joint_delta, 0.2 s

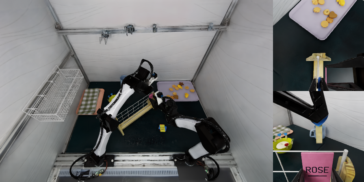R joints 26 89 36 47 -11 -1, 388 -75 196, 79 61 -10, 61 -79 0, 36. L joints -40 127 146 -70 8 10, 408 -54 276, 40 -50 -77, -79 -62 -1, 6. Camera -121 33 895, 64 1 -77, -1 -100 -2

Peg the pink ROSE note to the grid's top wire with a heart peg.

R496518508507495498489 L500500499501504504494
